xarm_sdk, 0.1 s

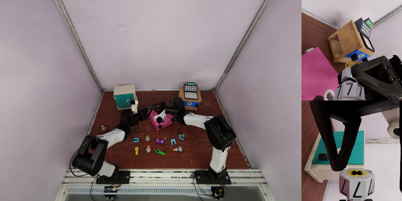R 400 53 188, 31 94 -13, 12 10 99, 17. L 369 87 195, 67 -73 -12, -36 -47 81, 66. Camera -112 59 873, 64 1 -77, 0 -100 -2
right.set_servo_cartesian([399.7, 53.3, 188.4, 97.8, -4.8, 161.1])
right.set_gripper_position(146)
left.set_servo_cartesian([369.3, 86.8, 194.9, 98.5, -35.5, 37.6])
left.set_gripper_position(588)

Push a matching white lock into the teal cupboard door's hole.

right.set_gripper_position(4)
left.set_servo_cartesian([373.6, 84.3, 189.4, 99.1, -35.2, 37.5])
left.set_gripper_position(589)
